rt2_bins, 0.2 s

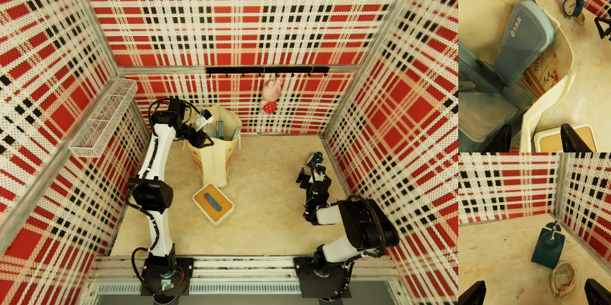R 376 -346 128, 94 -31 -15, -31 -95 1, 89. L 436 148 293, 25 -67 -70, -82 -53 22, 43. Camera -118 57 886, 63 0 -77, 0 -100 -1

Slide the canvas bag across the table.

0 128 128 128 128 128 128 0 129 125 126 128 127 128 136
